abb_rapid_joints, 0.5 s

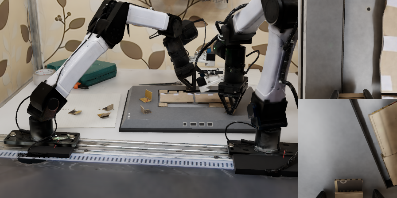R joints 21 81 45 -54 2 -48, 202 -230 51, 2 -2 -100, 93 -36 2, 47. L joints -44 142 126 -56 15 38, 380 -106 55, 5 -40 -91, -99 -11 -1, 26. Camera -973 -93 534, 93 10 -37, 10 -99 0
T_ROB_R: MoveAbsJ [21.1,80.6,45.3,-53.8,2.2,-47.7], vmax, fine, tool0;
T_ROB_R: g_MoveTo 47.3;
T_ROB_L: MoveAbsJ [-43.7,141.6,126.4,-56.3,15.3,37.9], vmax, fine, tool0;
T_ROB_L: g_MoveTo 25.7;

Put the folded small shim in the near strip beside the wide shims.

T_ROB_R: MoveAbsJ [20.7,81.4,44.7,-53.0,1.0,-47.9], vmax, fine, tool0;
T_ROB_R: g_MoveTo 48.3;
T_ROB_L: MoveAbsJ [-44.3,141.4,128.4,-57.9,16.3,38.7], vmax, fine, tool0;
T_ROB_L: g_MoveTo 23.3;
